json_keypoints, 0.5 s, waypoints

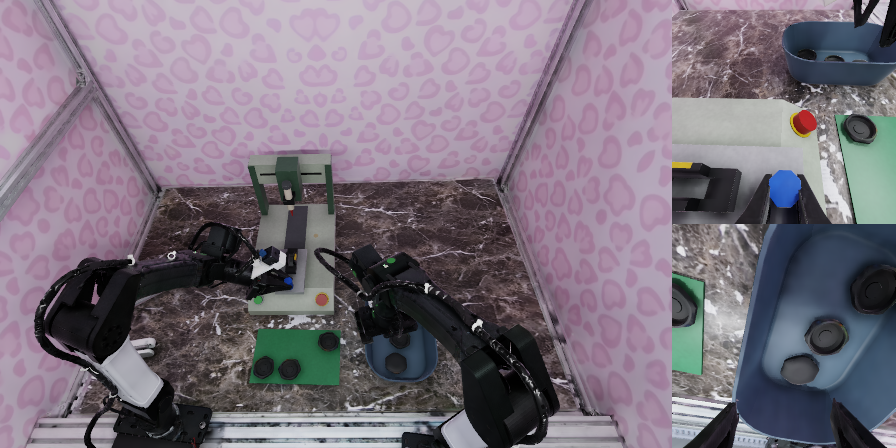R 206 -156 104, -2 -2 -100, 36 -93 1, 64. L 313 86 96, 11 -87 -48, -99 -13 0, 19. Camera -123 -116 898, 62 10 -78, 12 -99 -3
{"right": {"points": [207.5, -153.3, 223.6, 190.3, -116.5, 103.1, 221.0, -194.9, 104.2]}, "left": {"points": [299.9, 189.8, 153.9, 293.6, 83.2, 95.8, 332.2, 88.0, 95.7]}}

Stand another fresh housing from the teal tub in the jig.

{"right": {"points": [227.5, -197.1, 217.4, 217.1, -157.3, 97.0, 232.1, -241.0, 98.0]}, "left": {"points": [300.0, 189.8, 153.9, 296.4, 83.5, 95.8, 329.4, 87.7, 95.8]}}
